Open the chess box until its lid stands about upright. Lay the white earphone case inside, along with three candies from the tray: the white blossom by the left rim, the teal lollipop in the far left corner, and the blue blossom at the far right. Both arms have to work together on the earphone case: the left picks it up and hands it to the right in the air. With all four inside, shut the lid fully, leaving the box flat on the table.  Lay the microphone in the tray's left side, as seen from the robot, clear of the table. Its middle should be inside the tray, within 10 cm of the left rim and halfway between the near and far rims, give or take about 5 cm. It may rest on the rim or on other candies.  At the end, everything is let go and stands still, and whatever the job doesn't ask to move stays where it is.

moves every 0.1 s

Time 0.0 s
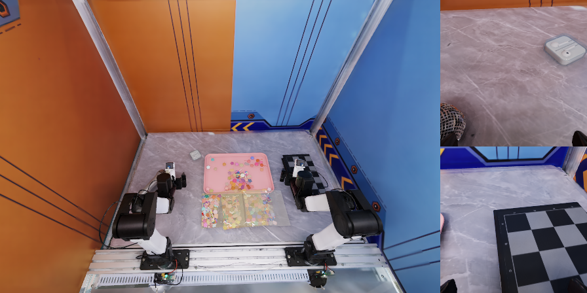C548 R593703386515539591599498485091 L434705385497542591600504502091

R498499493495501494493 L506491508496497499500
R496498486490502487493 L513482515491494497500
R495496481486503481490 L517474522488491496500
R496494479484504478493 L515473523487488495500
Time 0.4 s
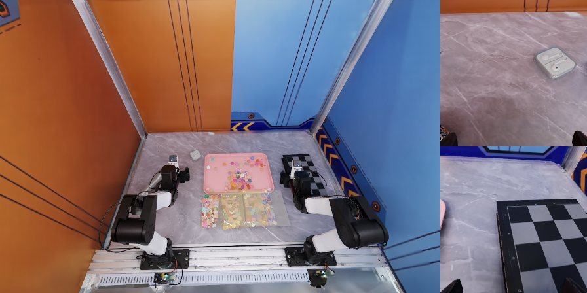C548 R591702382519544588598487486081 L440698392496545589600502503091

R500497478482505476490 L511489517482486496500
R503500476481506475494 L510504513479485496500
R504501474480507475491 L511512513478485496500
R504500474480507474493 L511516512477484496500
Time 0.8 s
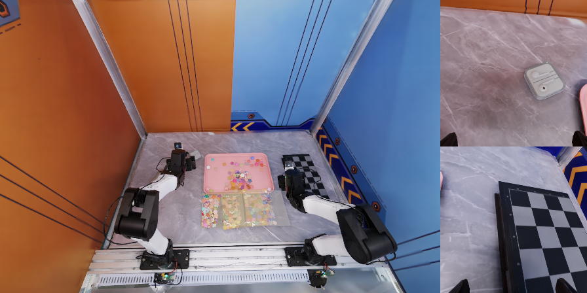C548 R588701376530552579592464489069 L446694400491558581599497513091

R505498474481507474490 L510513512478484496500
R506497473482507474493 L510509512480485497500
R506497472482507473490 L510508511480485497500
R506498472482508473493 L511509510480485497500
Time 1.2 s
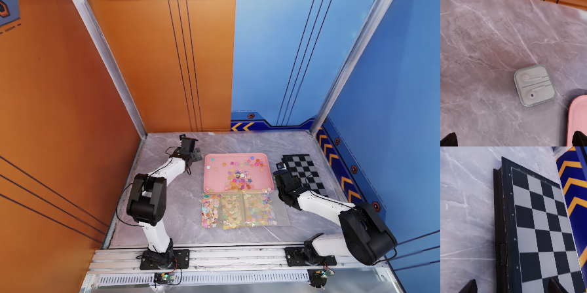C548 R585701370544556570581442495056 L452694408486571569597495525091

R506500471482508473490 L512509510480485497495
R507501470482508473493 L512509508479486498495
R510498476487507480500 L505509500483489500500
R510496478489506481494 L503509497484490500500
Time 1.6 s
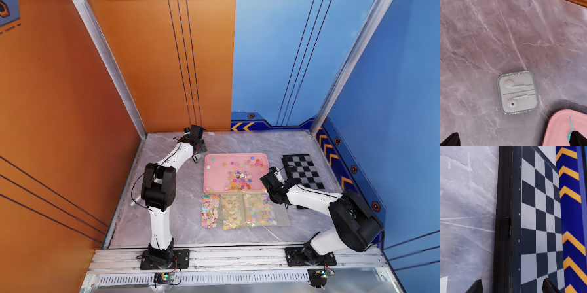C548 R584703364558556559568426504047 L458694415484580557594494535087

R509495480491506482494 L502510495484490501500
R505495482491504482500 L505506502486491500500
R506495486493504485500 L504507497489493501500
R507492487495504487493 L502508493489494501500
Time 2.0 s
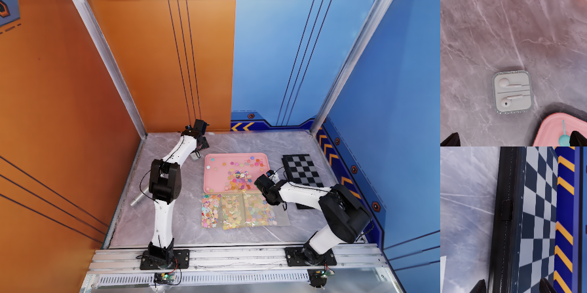C548 R584704360566554552559420509042 L460695418482585549591496541087

R506491489495503487493 L501507493489494501500
R504492490495502487500 L503505498491495501500
R504492490495502487500 L504507497491495501500
R505492490495501488500 L504508495490496501500
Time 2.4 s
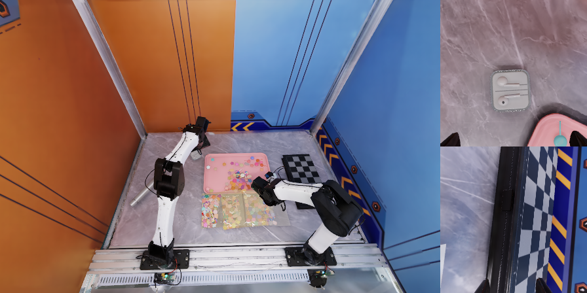C548 R583704358571552548553416512037 L461694420480587544589497545087

R504491490495501488500 L504507496490496500500
R504491492496501489500 L503507495491496500500
R504491494498500490500 L501508491492497501500
R505490496499500492500 L499508489492498501500
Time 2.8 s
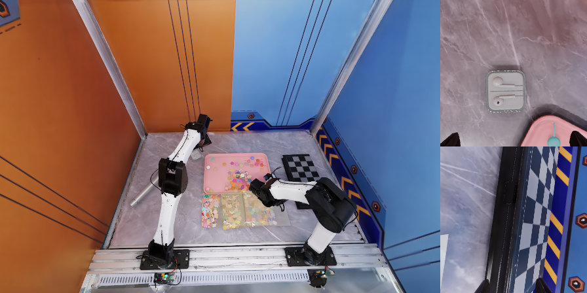C548 R583705356574550545550414514037 L462694421480589540588498548087

R505490497499499493500 L499508489494499501500
R505490498499499493500 L500506492495499501500
R505490498499499493500 L500507493496499501500
R504491499500499494500 L500507493496499501500
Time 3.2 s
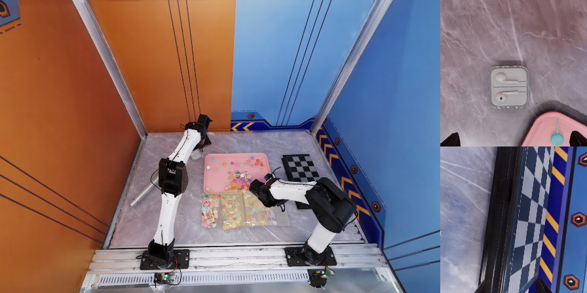C548 R584703356575548546547413514037 L462695420480590538588499548087

R502494499500500496500 L500506495497499501500
R501497499 L500505497
L500503499
hold
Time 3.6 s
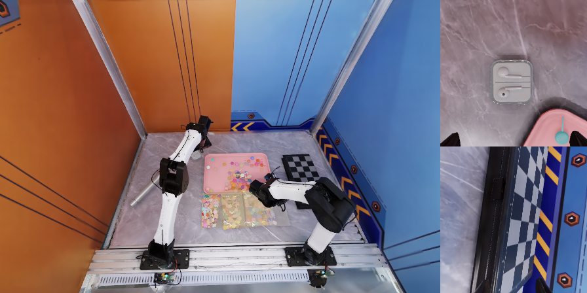C548 R584702356576545546544411514037 L462697418479591535587501549087

L500497501
L500497501
L499497501
L500497501
L500498501
L499498501
L499498501
L499498501
L499498501
L499498501
L499498501
L500498501
L500498501
L500498501
L500498501
R505508504 L498504502
R510515507 L497510504
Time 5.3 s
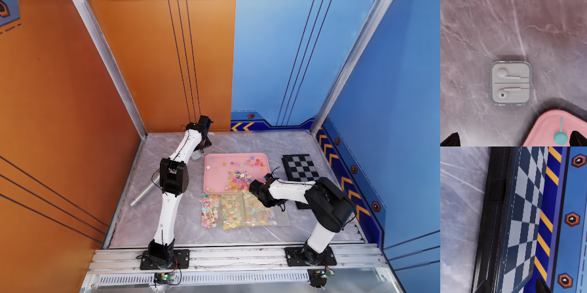C548 R584703356576546546545412514037 L462697419479591536587501549087

R515519509 L496516504500499500500
R517519509 L495520503
R511513508 L496516502
R509509508 L495517502498498501500
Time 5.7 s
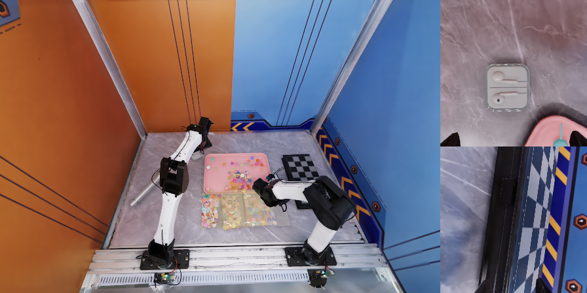C548 R588708358576547545546412514037 L463699420479590537587500549087

R509507507 L495519502
R512507506 L494522502498498501500
R509504504 L494521501497498501500
R508503504 L493523500497498501500
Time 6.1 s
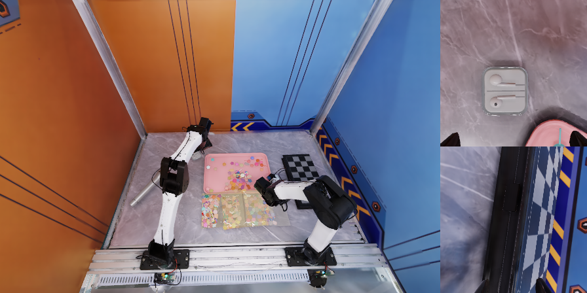C548 R589710360575548546546413515037 L463700421479590538587499549087

R508502503 L492523500497498501500
R511503502 L492525500497498501500
R511503502 L491525500496497501500
R509502501 L492522500497497501500
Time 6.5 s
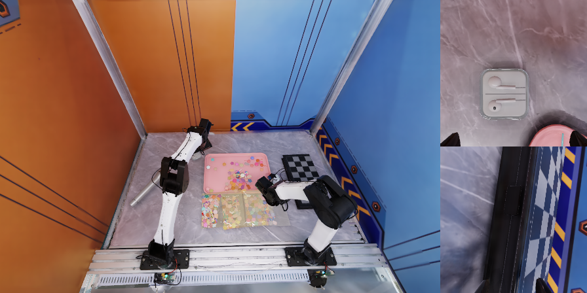C548 R590711361575548546546413515037 L462703422479590538587499550087

R507500501 L492520499496498501500
R506500500 L493518499497498501500
R507500499 L493517498496498501500
R507500499 L493517498496498501500
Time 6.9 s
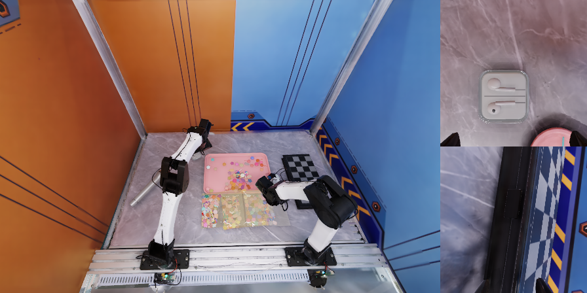C548 R590711361575547546546413515037 L462704422479590538587499550087

R507500498 L493517497496498501500
R506499499 L493514497497499501500
R503499500 L496508498
L499504499
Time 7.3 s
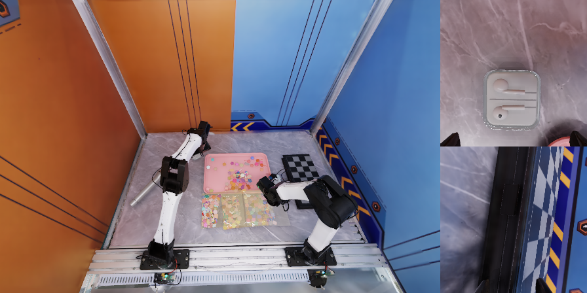C548 R592711361576546546545412515037 L460708421478591535586501551087

hold
hold
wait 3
R500500499500500500495
R500500499500500500495
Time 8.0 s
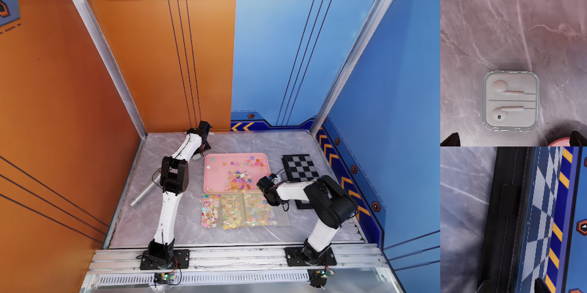C548 R592711361576546546544412515034 L460708422478591536586501551087

R500500499500500500490
R500500500500500500490
R500499500500500500490
R500499500500500500490
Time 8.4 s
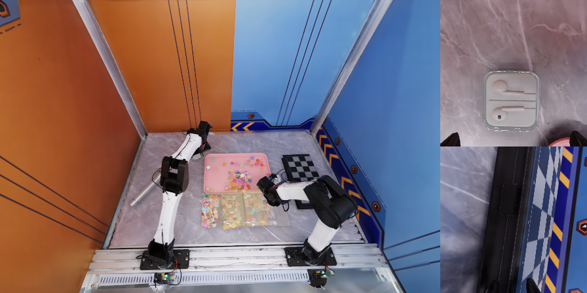C548 R592711361576546546544412515020 L460708422478591535586501551087

R500500500500500500490
R500499500500500500491
R500500500500500500493
R500499500500500500495
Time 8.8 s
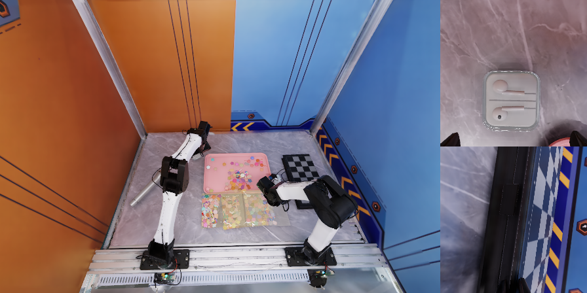C548 R592711361576546546544412515008 L460708422478591535586501551087

R500500500500500500495
R500500500500500500495
R500500500500500500495 L500499500500500500496
R501491500500500500505 L498505502
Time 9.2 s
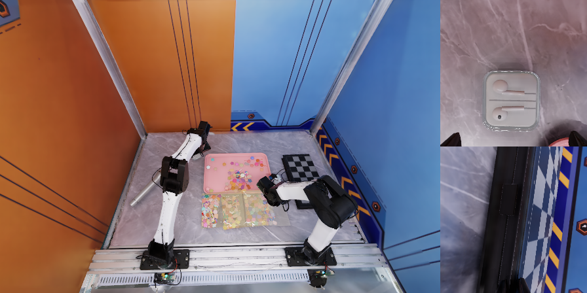C548 R592711361576546546544412515008 L460708422478591535586501551084

R502483500 L496510504500501500500
R504475500501500501500 L495514506
R505470500502500501500 L493517507500502500500
R506469501503499503500 L492517508
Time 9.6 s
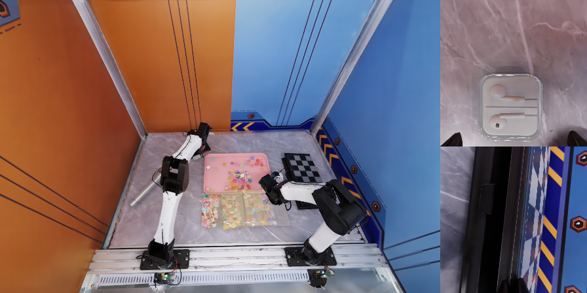C548 R594705361576546547546412511007 L460712422477591535586502550083

R507470501504499505500 L492515508
R508471501505499510500 L494513509
R507474501506499514505 L496513508
R507478501505498516505 L497512507
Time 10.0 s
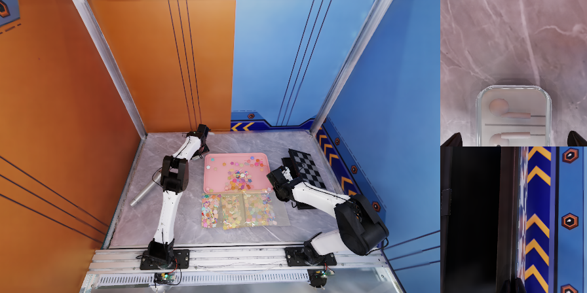C548 R597695361572549549555416504003 L458716424477591536586502550083

R507481501504498518500 L497512506
R507483501502497518500 L496512506
R507482503502497519505 L496512506
R508479505502497522500 L497509505
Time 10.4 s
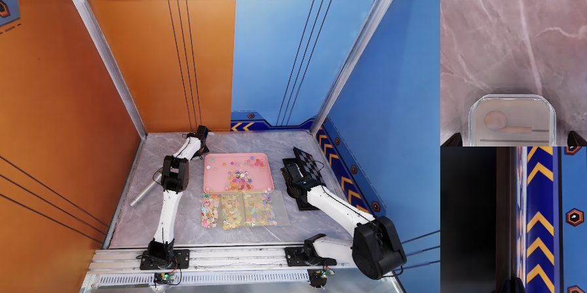C548 R603689359564559549567426502003 L457719425477590536587502550083

R508476507502496524500 L498506503
R510474508502495527500 L499502503500501498495
R511473508502494528500 L499502502500501498495
R512473508502494529500 L499502502499501498490
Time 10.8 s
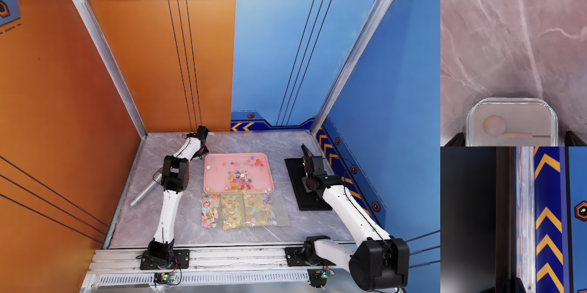C548 R612683359550573547583444499003 L457719426477590536587502550077

R511474509503492529500 L499502501499501498490
R511476510503491528500 L499502501499501498490
R512478512504490527500 L500501501499501499490
R511482514504490523500 L500501500499501499490
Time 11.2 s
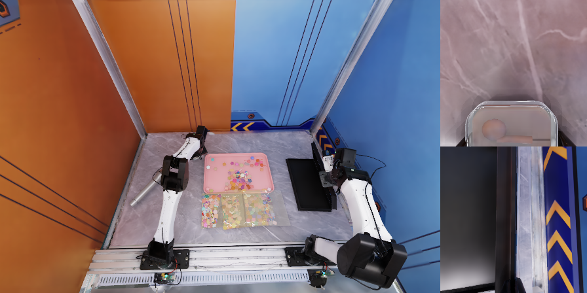C548 R622677358531584544594467497002 L457720426479591536587501549061

R508485514505489519500 L500501500499500500490
R504487514506489515500 L499501499499500500490
R498489514506490510500 L499500499499500500490
R497491514506490508500 L499501498499500500495
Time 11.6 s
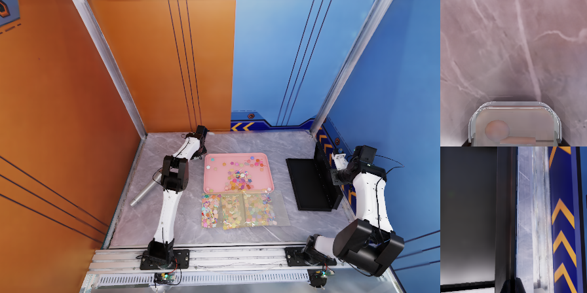C548 R627676358520587544598479497002 L457720427479591536587500549056

R499492514506491508500 L499500499500500500495
R500493514506492508500 L500500499500500500495
R500494514506492508500 L500500499500500500505
R500495514506492507500
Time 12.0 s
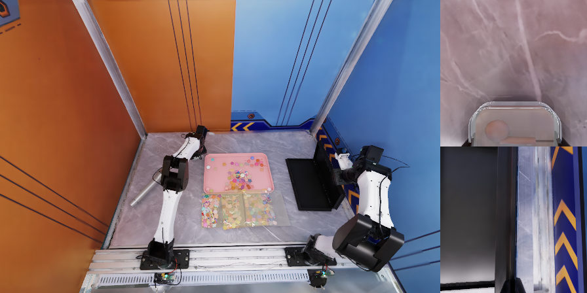C548 R630676358515588545599484498002 L457720427479591536587500549056

R500495514506492507500
R501496514506493506500
R498496514505493505500
R496496514505493504500
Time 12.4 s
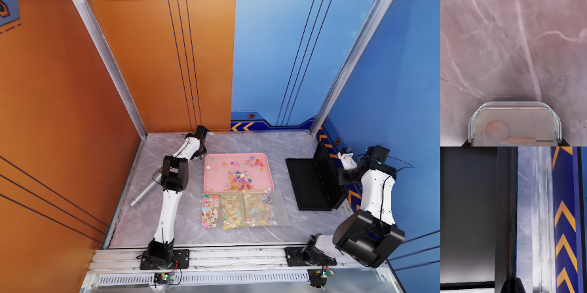C548 R632676359512588546599488499002 L457720427479591536587500549056

R494497514505493504500
R494497513505494504500
R494497513505494504500
R494496513505494504500
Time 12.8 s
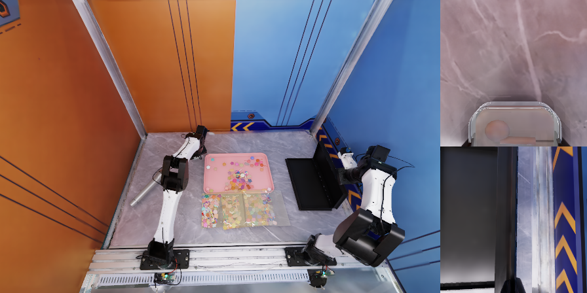C548 R632676359511588546599488500002 L457720427479591536587500549056

R493497512505494503500
R493497509504496503500
R494497508504496503500
R494497507504497502500
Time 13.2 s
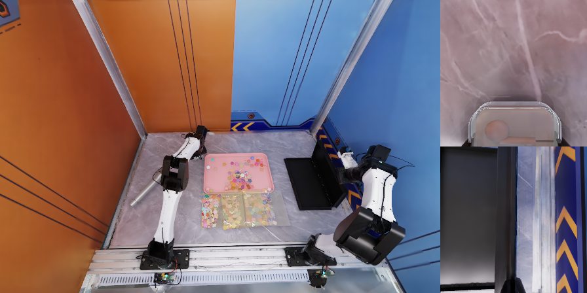C548 R632676360508587548599489502002 L457720427479591536587500549056

R495497506503498502500
R496497504
R497497502
R498497502
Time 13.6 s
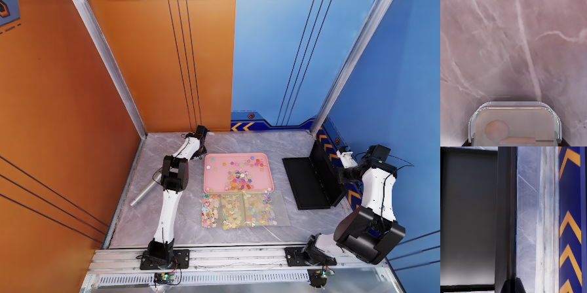C548 R631676361506587549600491504002 L457720427479591536587500549056

R499497501
R501498500
R502498500
R502498499
R502498499
R502498499
R502498499
R502498500
R502498499
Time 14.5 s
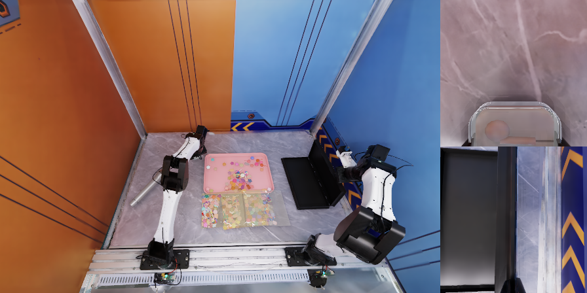C548 R630676362505587550600492504002 L457720427479591536587500549056

R502498499
R502498500
R502498500
R503498500 L502487496
R505498500 L505474494
R505498499500500499539 L507461493
R506497499500500499539 L510450492
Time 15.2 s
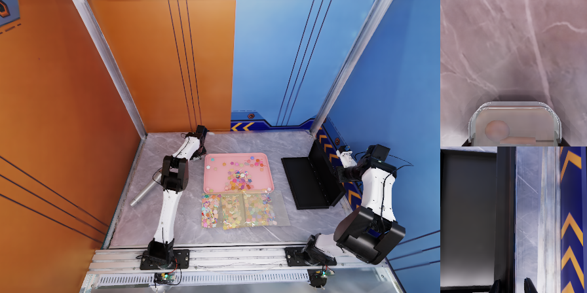C548 R630675362506586550600491504029 L456718424478592532587504549056

R505495497500500499522 L514444495503500499500
R503494495 L516441496506500498500
R500487488 L521445492506501493500
R497480482 L523447489507503487500
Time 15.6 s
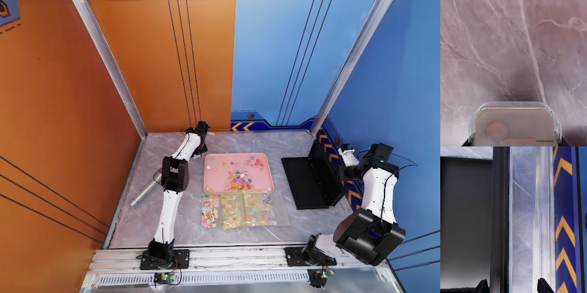C548 R631671362508584553599489503040 L459710421480593531588503548056

R492478475496499502500 L526447488508504482500
R487479471495499502500 L530449488510505480500
R476490476497494506500 L534453492511506478500
R467499484499490509500 L535458494512507477500
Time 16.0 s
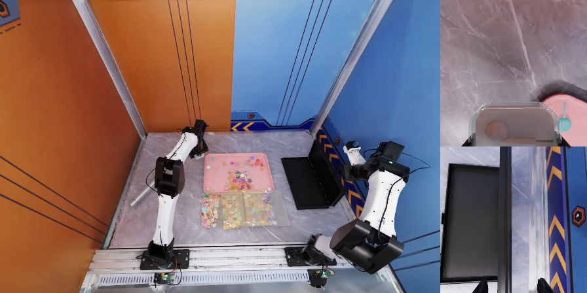C548 R628661357508582556599487503040 L465703414496595531589489544056

R458507493501485513506 L535461496512507477500
R452513500503483514506 L536460496512507476500
R447518504503481516506 L536458497513507476500
R446516507505480515500 L535456497513506476500
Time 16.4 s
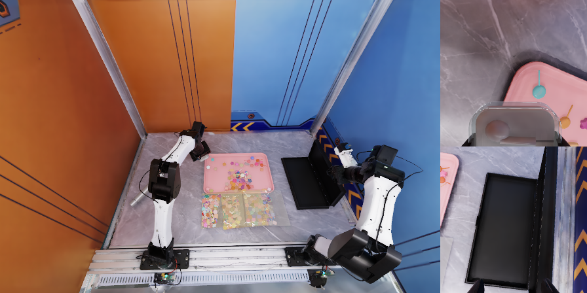C548 R615662357491578562598497518047 L472700408516593532588472538056

R449511510508481514505 L534455497513506476500
R450509511509481514500 L534454497513506475500
R451507511509481514505 L534455496512507475500
R452506512509482514500 L533455496512507475500
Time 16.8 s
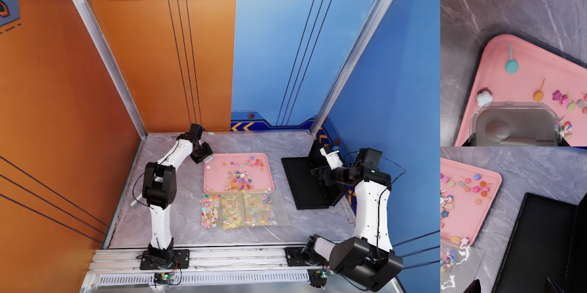C548 R600663361471569566593505536053 L480696404535587534583454533056

R452507512509482514505 L533454496512507475500
R451506512509483515500 L532454495512507475500
R452505512509483514506 L532453494512507475500
R453504512510483514500 L532452494513507474500
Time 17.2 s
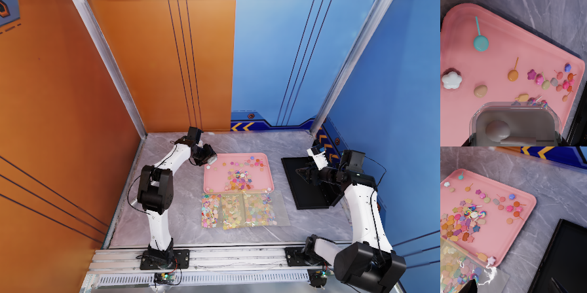C548 R585664364451557565584511554059 L486693399552578533574439528056

R454504513510483514505 L533451494513507474500
R455504513510484514500 L533450493513507474500
R455502513510484513505 L534449493513508474500
R456502514510484513500 L534448491513508474500
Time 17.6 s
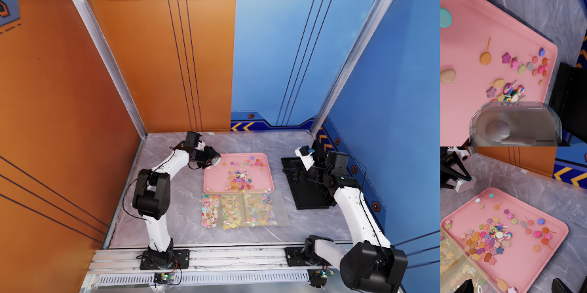C548 R570665367433543561571513569065 L492690394567566533561425524056

R456503515510484513505 L534448491513509474500
R457506515510484513500 L535447489513509474500
R457506515510484513505 L536446488514510474500
R457503515511484512500 L536445486514510474500
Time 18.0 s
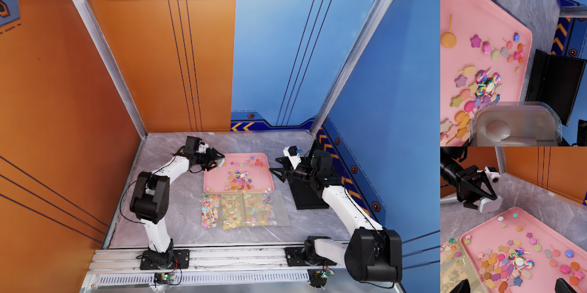C548 R555666370419527551556514582070 L499686390580551531547414520056

R457502515512484512506 L534444486514510473500
R457502514512484512500 L533443485514510473500
R461502512511485511505 L531443485514509474500
R466502510510487510500 L528444486514509477500
